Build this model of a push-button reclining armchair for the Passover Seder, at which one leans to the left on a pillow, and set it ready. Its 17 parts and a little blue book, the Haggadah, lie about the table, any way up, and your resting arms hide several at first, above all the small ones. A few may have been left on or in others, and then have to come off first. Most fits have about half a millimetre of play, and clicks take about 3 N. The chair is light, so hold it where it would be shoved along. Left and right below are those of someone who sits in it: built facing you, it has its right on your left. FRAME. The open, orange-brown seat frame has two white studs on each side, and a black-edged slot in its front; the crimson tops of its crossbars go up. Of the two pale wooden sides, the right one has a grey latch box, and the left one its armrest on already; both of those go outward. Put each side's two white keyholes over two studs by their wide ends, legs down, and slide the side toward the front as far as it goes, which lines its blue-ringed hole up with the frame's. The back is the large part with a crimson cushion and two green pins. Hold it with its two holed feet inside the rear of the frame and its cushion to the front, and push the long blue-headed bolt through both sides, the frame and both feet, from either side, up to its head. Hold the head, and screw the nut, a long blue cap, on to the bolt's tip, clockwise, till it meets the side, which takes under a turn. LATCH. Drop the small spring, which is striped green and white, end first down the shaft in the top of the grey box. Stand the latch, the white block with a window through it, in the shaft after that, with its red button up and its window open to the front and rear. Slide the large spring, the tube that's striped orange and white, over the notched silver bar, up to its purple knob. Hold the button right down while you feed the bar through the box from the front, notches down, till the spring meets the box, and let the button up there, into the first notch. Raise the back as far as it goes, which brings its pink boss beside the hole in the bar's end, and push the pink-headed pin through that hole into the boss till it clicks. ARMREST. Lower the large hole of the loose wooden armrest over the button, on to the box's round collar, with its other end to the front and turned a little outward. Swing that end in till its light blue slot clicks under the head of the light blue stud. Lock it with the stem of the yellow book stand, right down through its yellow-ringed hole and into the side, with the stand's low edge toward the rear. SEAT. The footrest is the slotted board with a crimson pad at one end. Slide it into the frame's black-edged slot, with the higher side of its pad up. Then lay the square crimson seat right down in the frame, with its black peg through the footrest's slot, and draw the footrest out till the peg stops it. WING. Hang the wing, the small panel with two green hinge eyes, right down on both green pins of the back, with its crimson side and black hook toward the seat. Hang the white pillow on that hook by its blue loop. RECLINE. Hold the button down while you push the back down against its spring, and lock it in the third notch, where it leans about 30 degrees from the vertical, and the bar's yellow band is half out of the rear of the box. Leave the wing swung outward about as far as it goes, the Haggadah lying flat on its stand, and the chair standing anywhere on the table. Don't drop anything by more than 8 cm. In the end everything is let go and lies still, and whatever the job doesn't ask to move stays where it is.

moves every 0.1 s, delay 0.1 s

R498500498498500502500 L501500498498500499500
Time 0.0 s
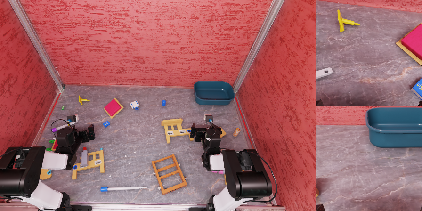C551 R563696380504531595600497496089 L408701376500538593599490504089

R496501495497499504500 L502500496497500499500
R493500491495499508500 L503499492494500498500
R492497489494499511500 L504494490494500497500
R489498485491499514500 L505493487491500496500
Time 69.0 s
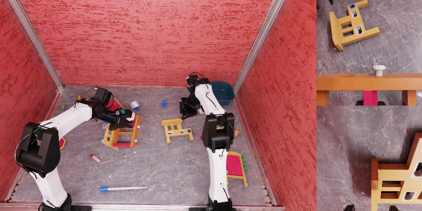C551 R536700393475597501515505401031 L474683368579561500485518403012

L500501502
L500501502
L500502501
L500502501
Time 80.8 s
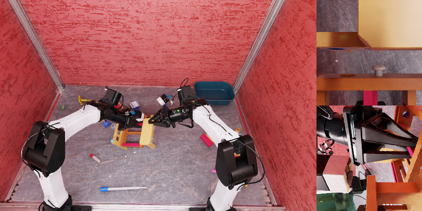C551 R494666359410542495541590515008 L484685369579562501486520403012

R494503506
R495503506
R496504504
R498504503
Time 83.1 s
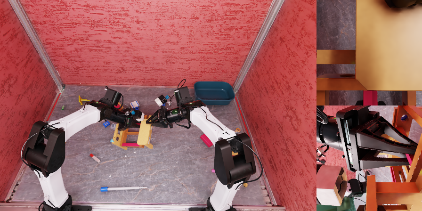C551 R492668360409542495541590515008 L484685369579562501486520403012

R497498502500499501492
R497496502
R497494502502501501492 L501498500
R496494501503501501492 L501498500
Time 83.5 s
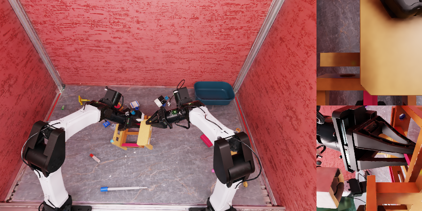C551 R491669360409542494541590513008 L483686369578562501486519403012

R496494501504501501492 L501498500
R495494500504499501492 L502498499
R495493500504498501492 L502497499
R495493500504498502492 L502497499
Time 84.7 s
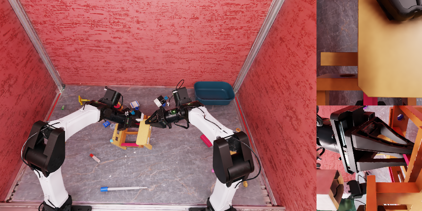C551 R491670361410542495542590513008 L482686370578563502486520403012

R497494499503499502492 L504497497
R497494499503499502492 L504497498
R497494499502499502492 L504497498
R497494500502499502492 L504497498
R497494500502499502492 L504497498
R497494500502499502492 L504497498
R497494500502499502492 L504497498
R497494500502499502492 L504497498
R497494500502499502492 L504497498
R497494500502499502492 L504497498
R500493501502499502492 L504497498
R502492502503499502492 L504497498
R504492502503499502492 L504497498
R505492502503499502492 L503498498
R506491502502500502492 L503498498
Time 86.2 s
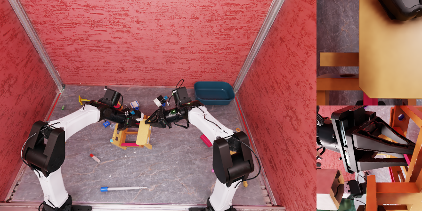C551 R490669361410543495542590513008 L483686370578562502486520403012

R507492502502500503492 L503498498
R506492502502500503492 L502499498
R506492502502500503492 L502499498
R506492502 L502499498
R506493502 L502499498
R506493502 L502499498
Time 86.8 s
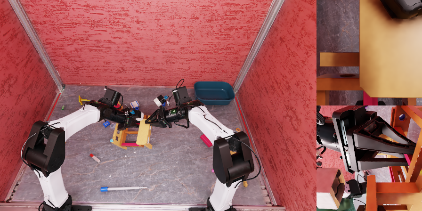C551 R491669361410543495542590514008 L483686370579562502486520403012

R505493502 L501500498
R503494501 L500500497
R502495500 L499501498
R501496500 L498501498
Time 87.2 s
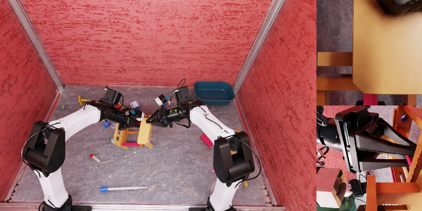C551 R492668361409541495540591514008 L484685370579561502487520403012

R501496500 L498501498
R501497500 L498501498
L497502500
L496502500
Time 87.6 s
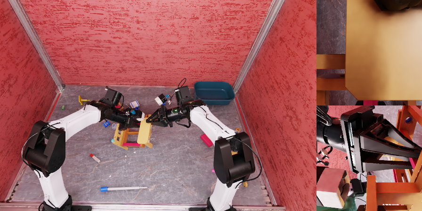C551 R492667361408540495539591515008 L484685369580561501486520403012

L496502500
R499501500 L497502500
R497502499501500498492 L497501500
R496502499501499498492 L497501500499500501490
R495502500500498498492 L498500499
R495502501500499499492
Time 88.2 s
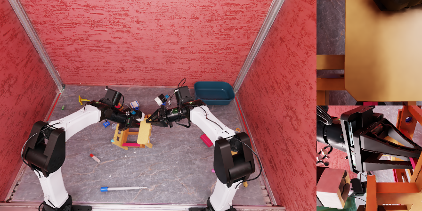C551 R492667360409540494539591515008 L484685369579561500485520403012

R495503502499500499492
R495505502 L499501501500499500490
R494505503500502499492 L500501501
R493505502501501499492 L500500501
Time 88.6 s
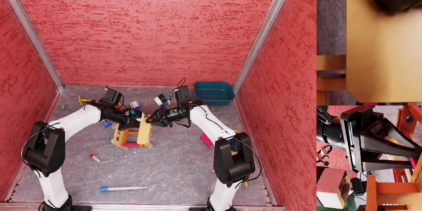C551 R491667360409540494539591515008 L484685369579561500485519403012

R493505501
R492506501 L501500500500500499490
R492506500502499500492 L502499499
R492506500 L503499499
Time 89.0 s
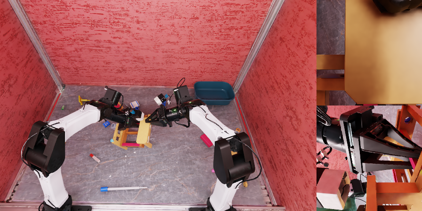C551 R491667361409541495540591515008 L484685369579561500485519403012

R491507500 L504499498
R492507500 L503499498
R492506500 L503499499
R492506500 L504499498
R492506500 L504498498
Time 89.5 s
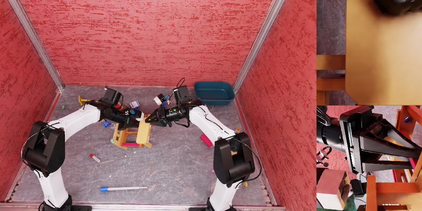C551 R491667361409541495540591515008 L484685369579561500486519403012

R492506500 L504498498
R493505501 L503498498
R497505501 L502500499
R497504501 L502499499
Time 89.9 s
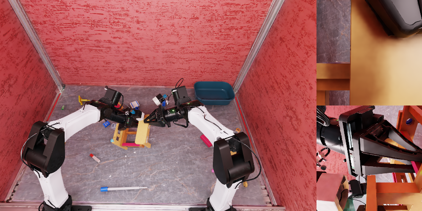C551 R489667361409541495540590517008 L484684369579561501486519403012

R498503501 L502499499
R498503501 L503499499
R498503501 L503499499
R498503501 L503498499
R498503502 L503498500
R498503501 L503498500
R498503502 L503498500
R498503501 L502498500
R498502501 L503498500
R498502502 L503498499
R498503499499499500492 L502498501
R498503497 L501498502
R498503495498499500492 L500498503501500499490
R498504493 L500497504
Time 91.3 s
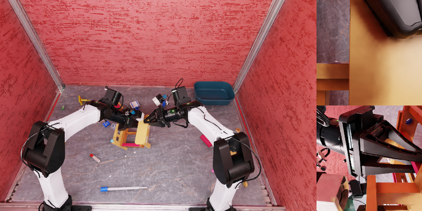C551 R489668361409541495540590516008 L484685369579561501486519403012

R498504491497499499492 L500497505502499499490
R499503489496499499492 L500495505
R499503487496499499492 L500494506502499498490
R500502485496499499492 L500493508502499498490
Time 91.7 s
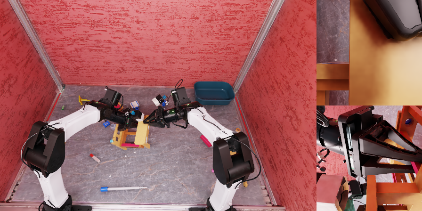C551 R489669360409541495539590516008 L483686369578562501486519403012

R499503484495498499492 L500493509503498498490
R499503483494498498492 L500492510503498498490
R500502483494498498492 L500492510503498498490
R500502483494498498492 L500492510503498498490
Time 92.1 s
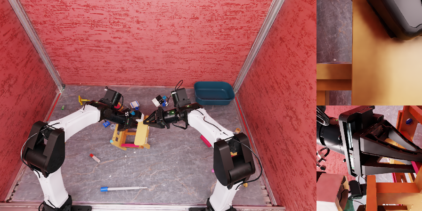C551 R489669360409540496539590517008 L483686368578562500485519403012

R500502484494498498492 L500492510503498497490
R500502484493498498492 L500491511503497497490
R500502484493498498492 L500492510503497497490
R500502485493498499492 L500492510503497498490
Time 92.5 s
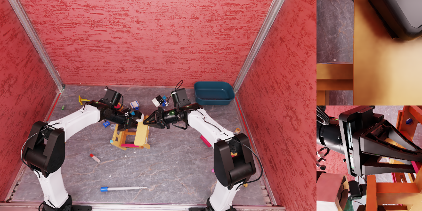C551 R489669360409541496539590518008 L483686368578562500485520403012

R500503485493498499492 L500492510502497498490
R500503485493498499492 L499493510502497498490
R500503486493498499492 L499493510502497498490
R499503486493498499492 L499493510502497498490
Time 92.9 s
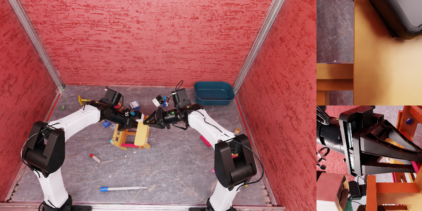C551 R489668359409541497540590518008 L483685368579562500484520403012

R499503486493497499492 L499493510502497498490
R499503486493497499492 L499493510502497498490
R499503486493497499492 L499493510502497498490
R499503486493497499492 L499493510502497498490
R500503486493497499492 L499493510502497498490
R500503486493497499492 L499493510502497498490
R499503486493497499492 L499493510502497498490
R500503489494498499492 L501493507502498498490
R500503491496498499492 L504493504501499498490
R500503494496498499492 L504494503501500498490
R501502496496498499492 L505494501
R501502498495499500492 L506494500501501497490
R501501501495500500492 L506495498500502497490
R501501503496501500492 L507495497500502497490
R501501505497502501492 L507495495500503497490
R499502502498501500492 L507495497500502497490
R498502499499500500492 L506495498501502497490
R498502497 L505494500501501498490
R498502495499498500492 L505494501502501498490
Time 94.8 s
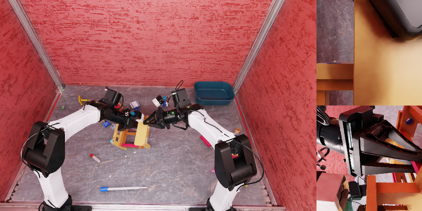C551 R489668359409541497540590517008 L483685368579562500484520403012

R498503495497498500492 L504494502502501498490
R498503495496497500492 L504493503502501498490
R498503494494498500492 L504493503502500498490
R498504494492498500492 L503493504503500498490
R498504492492499500492 L503493505503500498490
R498505491493500500492 L503493505503500498490
R498506489494499500492 L502493506503500498490
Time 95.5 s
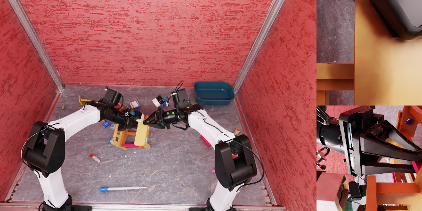C551 R489668359409541498540590518008 L483685368579562500484520403012

R498506487495499500492 L502493507503499498490
R497506485494497499492 L502493507503499498490
R497506484493496499492 L501493508503499498490
R497506483492496499492 L501493509503498498490
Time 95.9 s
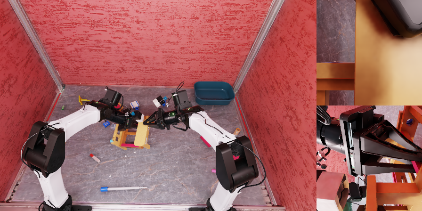C551 R489669359408540499539590518008 L483685368579562500483521404012

R497506482491497499492 L501493509503498498490
R497507482491497499492 L500493509503498498490
R497507482491497499492 L501493509503498498490
R497506482490496499492 L500493509503498498490
R497507482490496499492 L500493509503498498490
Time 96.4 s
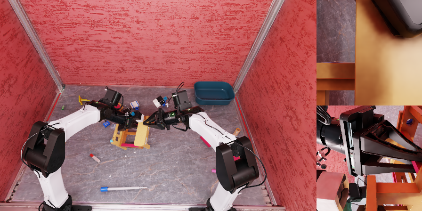C551 R489669359408540499539590518008 L483685368579562500483521404012

R497506482490496499492 L501493509503497498490
R497506482490496499492 L500493509503497498490
R497506482490496499492 L500493509503497498490
R497506482490496499492 L500493509503498498490
R497506482490496499492 L501493509503498498490
R497506482490496499492 L501493509503497498490
R497506482490496499492 L500493509503497498490
R497506482490496499492 L500493509503497498490
R497507482490496499492 L500493509503498498490
R499506487491497499492 L503493506502499498490
R500506491492498499492 L505493503502500497490
R500505493494499499492 L506493502501501497490
R499504495495499499492 L507493500501501497490
R499504498496499499492 L507493499501502497490
R499503500497500499492 L508493497501502497490
R498502502498500498492 L509493496500503496490
R496501503499500497492 L510493494500503496490
R497501503498499497492 L510492494500503496490
R497501503497497498492 L510492495500503496490
R498502502497496501492 L509493495500503497490
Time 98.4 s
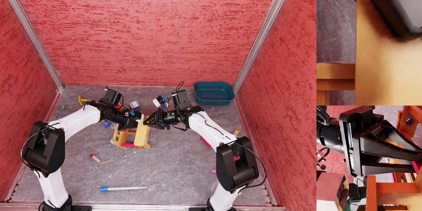C551 R489668359409542500541589518008 L484685368579561500483521404012

R499504501497496504492 L509494495500503497490
R500504500498497506492 L509493495501503497490
R501505499498499507492 L509493495501503497490
R499505497499501505492 L509493495501504497490
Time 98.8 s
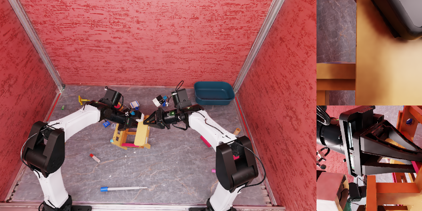C551 R489668359409541499540590519008 L484685368579561500484521404012

R497504496499503502492 L510491495501504496490
R496503497498503499492 L511490496501503495490
R494503498497502496492 L510489497501503495490
R493503498496499495492 L510490498500502495490
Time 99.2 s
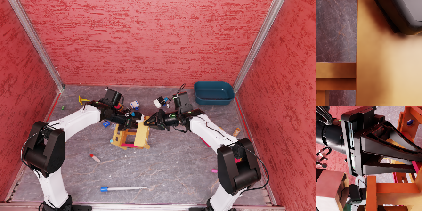C551 R489669358408538501538591519008 L484685368578562500482522404012

R493503498495497494492 L509489498501502495490
R495503499494495496492 L509490499501502495490
R497505499494494499492 L508491499501502497490
R498506497495493502492 L507493499502502497490
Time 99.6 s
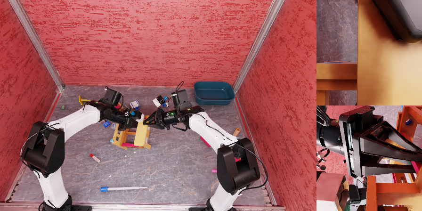C551 R489668359410543501542589518008 L484684368580561500484521404012

R500507495495493505492 L508493498502503498490
R501507494496495506492 L507494499502503498490
R501508493496497507492 L506495499503502498490
R499508492497499505492 L505495500503502499490
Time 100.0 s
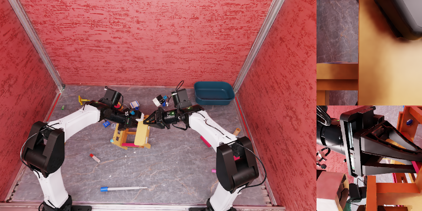C551 R489668359409541500540590519008 L484685369579561500484521404012

R498507491497501502492 L505494500502502498490
R496505492495501499492 L505493500501502497490
R495505493494499496492 L504493502501501497490
R496505494494498497492 L504493502501500497490
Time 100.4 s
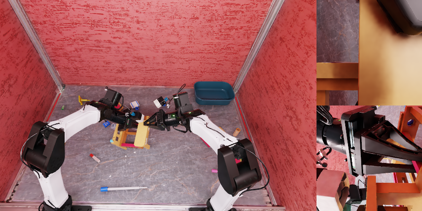C551 R489669358408538502538590519008 L484685368579562500483522404012

R498504494493497498492 L504493503501500497490
R498505495494497499492 L503493503
R498505495494497499492 L503493503
R498505495494497499492 L503494504
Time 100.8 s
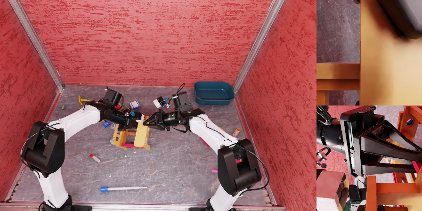C551 R489668358408540502540590519008 L484685368579562500483522404012

R498505495494497499492 L503494504
R498505495494497500492 L503494504
R498506495494497500492 L503494504
R498506495494497500492 L503494504
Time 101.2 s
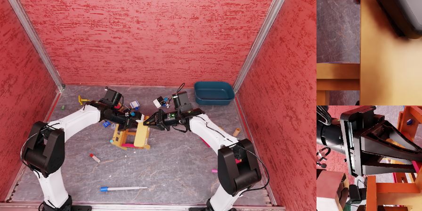C551 R489668358408540502540590518008 L484685368579561499483521404012

R498506495494497500492 L503494504
R498506495494497500492 L503494504
R498506495494497500492 L503494504
R498506495494497500492 L503494504
R498506495494497500492 L503494504
R498506495494497500492 L503494504
R499505497494498499492 L503495503
R499505499494499499492 L503495502
R500504501494500499492 L503496501
R500503502494500499492 L503497500
R500502504494501499492 L503498499
R501501505494502499492 L503498497501500499490
R500502503493501500492 L503498498
R499502501493501500492 L502498499502500499490
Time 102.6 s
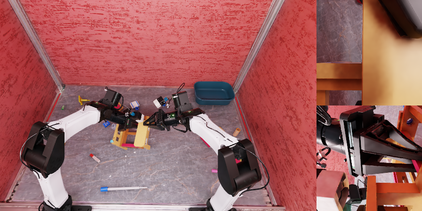C551 R489668358409540502540590518008 L484685368579561500483522404012

R498502499492501500492 L502498500
R498503497491500500492 L501497500
R498504496491500500492 L501497501503500499490
R498504495491500501492 L500497502503499499490
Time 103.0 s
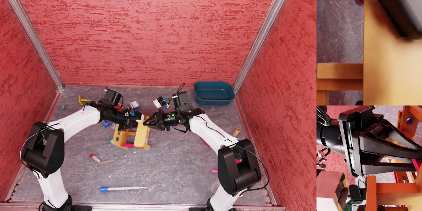C551 R489668358409540502540590516008 L484685368580561500483522404012

R498504495491500500492 L500497502503499499490
R498505494493499500492 L500498503
R498504493494499500492 L500497504
R498505493494499500492 L500497504
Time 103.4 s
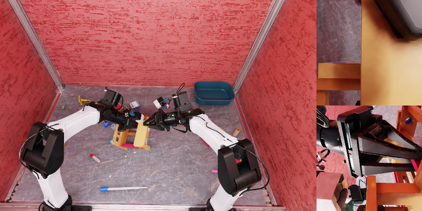C551 R489668358409540502540590515008 L484685368580560500484522404012

R498505492495499500492 L500497504502500500490
R498505492495498499492 L500497505
R498505491494498499492 L500497505
R498505492493499499492 L500496506503499500490
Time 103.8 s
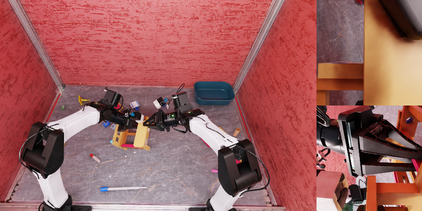C551 R489668358408540502540590516008 L484685367580561500484522404012

R498505491493499499492 L500496506504499500490
R498505491493499500492 L500496507504499500490
R498505490492499500492 L500496507504499500490
R498505490492499500492 L500496507504499500490
R498506490492499499492 L500496507504499500490
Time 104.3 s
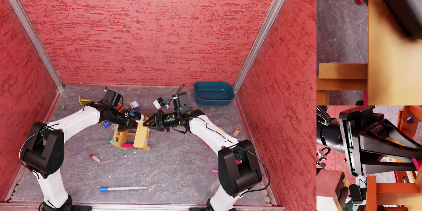C551 R488668357408540502540590516008 L484685367579561500484522404012

R498506491493499499492 L500496507503500499490
R499506491494498499492 L500496506503500499490
R499506490494498499492 L501496506503500499490
R499505490494498499492 L501495507
R499506490495498499492 L501495506
R499506490495498499492 L501495506
R499506490495498499492 L501495507
R499505490494498499492 L501496507
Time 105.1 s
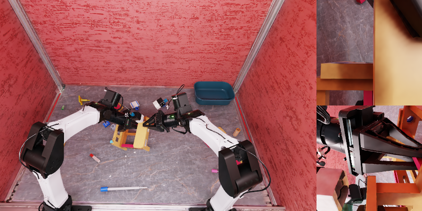C551 R488669357408540502540590517008 L484685367579561500483522404012

R499505490494498499492 L501495506
R499505490494498499492 L501495506
R499506490494498499492 L501495507
R499505490494498499492 L501495506
R499505490494498499492 L501495506
R499505490494498499492 L501495506
R499506490494498499492 L501495506
R499505490494498499492 L501496506
R499505490494498499492 L501495506
R499505490494498499492 L501495506
R500505494495499499492 L502496505
R501504497495500499492 L503496503
R501503499495500499492 L503496501502500499490
R501502501495500499492 L504497500
R501502503496501499492 L504497499
R501501505496501500492 L504498497
R501501502495501500492 L503498499
R500501500494500500492 L502497500
R499501498493500500492 L502497501503500499490
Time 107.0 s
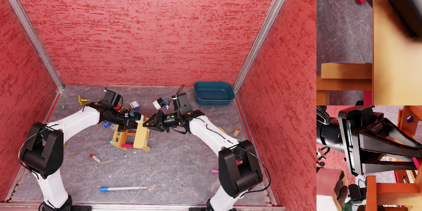C551 R488669357408540502540590516008 L484685367580561501484522404012

R499502497493500500492 L501497502503499499490
R499502496492500500492 L501496503504499499490
R499503495491500500492 L501496504504499499490
R499503495492499500492 L500496504504499500490
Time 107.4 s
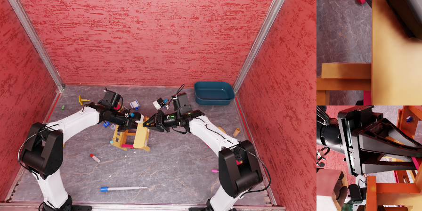C551 R488669357408540502540590516008 L484685367580560501484522404012

R499503494493499500492 L500497505503499500490
R499503494493499500492 L500497505503499500490
R499503494494499500492 L500497505503499500490
R499503494494499500492 L500497506503499500490
R499503494494498499492 L500496506
R499503494494499500492 L500496506503499500490
R499503493493499500492 L499496506503499500490
R499503493493499500492 L499496507503499500490
R499504492493498500492 L499496507504499500490
R499503492493498500492 L499496507504498500490
R499503492492498500492 L499496507504498500490
R499504491493498500492 L499496507503499500490
R499504491494498499492 L499497507503499500490
R499504491494498499492 L500496507503499500490
R499504490494498499492 L500496507
R499504490495498499492 L500496507
R498505490495498499492 L500496506
R499505490495498499492 L500496506
R499505490495498499492 L500496507
R499505490495498499492 L500496507
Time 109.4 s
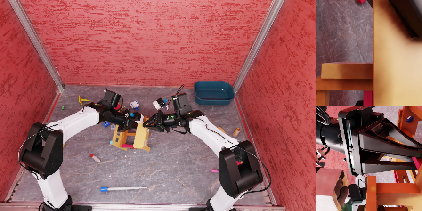C551 R488669356409540502540590517008 L484685367580560501484522404012

R499505491494498499492 L500496507
R499505491494498499492 L500496507
R499505491494498499492 L500496507
R499505491494498499492 L500496507
R499505491494498499492 L500496507
R499505491494498499492 L500496507
R499505491494498499492 L500496507
R499505491494498499492 L500496507
R499505491494498499492 L500496507
R499505491494498499492 L500496507
R500504494495499499492 L500497505502500500490
R501502496496500500492 L501498504
R501502498497500500492 L501498503
R501501500499500500492 L501499501501500500490
R501499502500501500492 L502500499500500500490
R501500502500501500514 L502500499
R501500502500501500512 L502500499
R502500502499501500510
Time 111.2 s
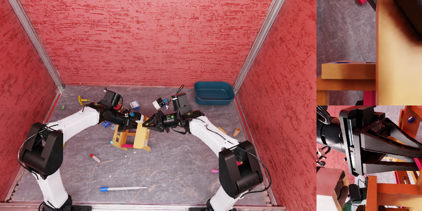C551 R487668356408540501539590519015 L485684367581559501484523404012

R508504506498503498500 L495505499
R507504506497503498500 L495505499
R507504506497503498500 L495505499
R507504506498503498500 L495505499
R506504504498502498500 L495505499
R505504504498502498500 L495505499
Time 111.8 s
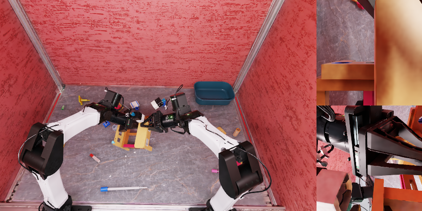C551 R487667355408539501538590520019 L485684367581558500484523404012

R504504503498502498500 L496505499
R502503503 L496505499
R500502502 L496505499
R500501503 L497504499
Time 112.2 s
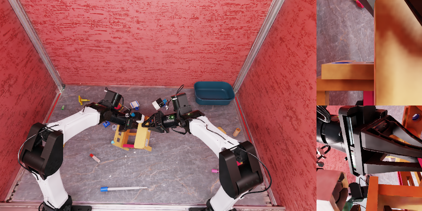C551 R488668355408540501539590517020 L485684367581559501484523404012

R500501503 L498503499
R500501503 L499502499
R500501503
R500502503
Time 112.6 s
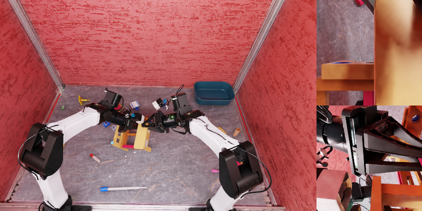C551 R488668355408540501539590517020 L484685366580560501484522404012

R500502502
R500502501
R500502501
R500502501
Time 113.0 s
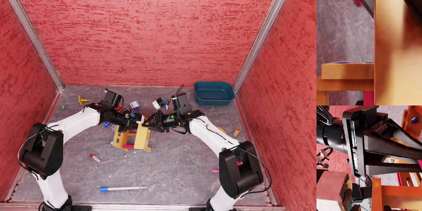C551 R488668356408540501540590517020 L484685366580560500484522404012

hold
hold
R502497509
R504493519
